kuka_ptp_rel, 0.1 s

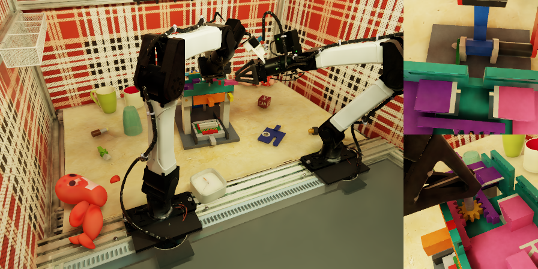R joints 23 61 42 -4 -39 -8, 270 -77 251, 42 85 -31, 87 -48 -12, 46. L joints -56 97 92 -53 -35 -40, 316 22 250, 71 -4 -70, -8 -100 -3, 20. Camera -517 394 640, 75 -32 -58, -39 -92 0

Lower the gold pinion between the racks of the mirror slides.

R: GRIP(46.0)
L: PTP_REL {A1 -0.06, A2 0.03, A3 -0.16, A4 0.19, A5 -0.04, A6 -0.07}
L: GRIP(0.0)
